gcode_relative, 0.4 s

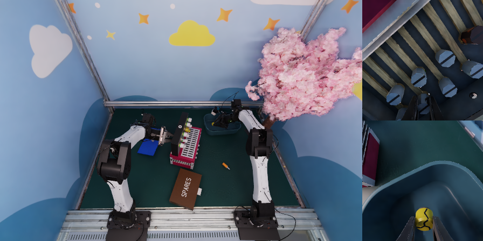R 559 -183 62, 24 65 -72, 92 -38 -3, 24. L 343 79 198, -11 -98 -15, 77 -17 61, 16. Camera -131 65 903, 65 -1 -76, -1 -100 1

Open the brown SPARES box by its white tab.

T1 G91 G1 X-0.7 Y0.0 Z0.4 A0.0 B0.2 C0.1 S44.5
T2 G91 G1 X0.0 Y0.0 Z0.0 A0.0 B0.0 C0.0 S8.9
